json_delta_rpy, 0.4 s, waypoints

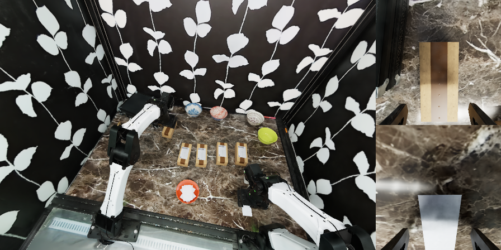R 144 -264 19, -1 -1 -100, -3 -100 1, 70. L 526 162 84, 35 -6 -94, -18 -98 0, 74. Camera -61 19 797, 64 2 -77, 7 -100 3

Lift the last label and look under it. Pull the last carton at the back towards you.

{"right": {"position": {"x": -0.1, "y": -0.1, "z": -3.8}, "rotation": {"roll": 0.0, "pitch": 0.0, "yaw": 0.4}, "grip": 0.59}, "left": {"position": {"x": 0.1, "y": -0.5, "z": -9.9}, "rotation": {"roll": -0.1, "pitch": 0.2, "yaw": -0.1}}}
